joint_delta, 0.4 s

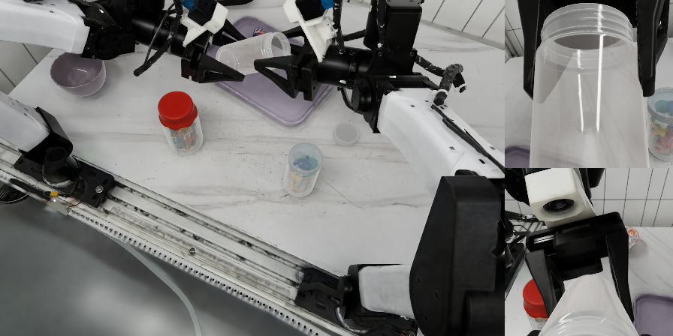R joints 25 80 49 6 -63 -21, 256 -20 251, 0 98 -20, 100 -1 -2, 56. L joints -27 75 36 18 49 28, 257 29 211, 20 -95 -24, -97 -15 -20, 54. Camera -134 -173 681, 41 19 -89, 42 -91 0

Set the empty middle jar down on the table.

R500500500500501501495 L500500500500499500527
